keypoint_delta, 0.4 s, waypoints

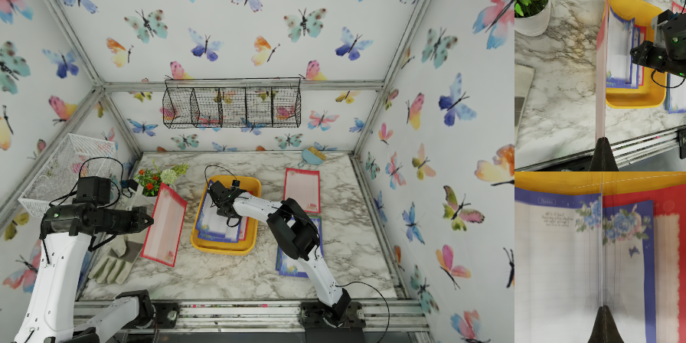R -118 861 497, -12 89 44, 98 18 -11, 1. L -330 631 327, 33 85 42, 94 -34 -6, 1. Camera 901, -1 77 63, 100 1 0

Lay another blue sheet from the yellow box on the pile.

R569436487440482489428490491 L500500500496501500504498500
